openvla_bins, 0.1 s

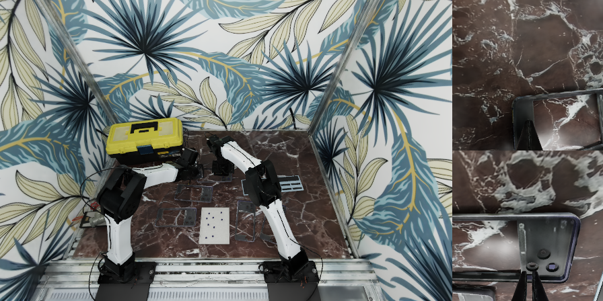R -14 127 984, -1 61 79, 100 1 0, 6. L -134 112 1010, 27 14 95, 96 -15 -25, 0. Camera 878, 0 -62 -78

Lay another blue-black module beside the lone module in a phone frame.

129 129 130 125 127 127 7 128 128 128 128 128 128 0
